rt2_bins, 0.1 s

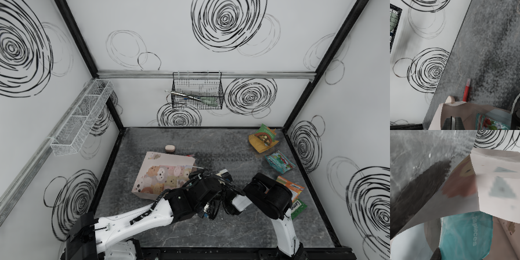R 280 79 55, 24 94 -24, -15 28 95, 23. L 275 21 253, 88 -21 -43, -47 -39 -79, 4. Camera -75 64 892, 67 0 -74, 0 -100 1

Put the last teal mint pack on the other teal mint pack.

0 128 128 128 128 128 127 206 128 128 128 128 128 128 255
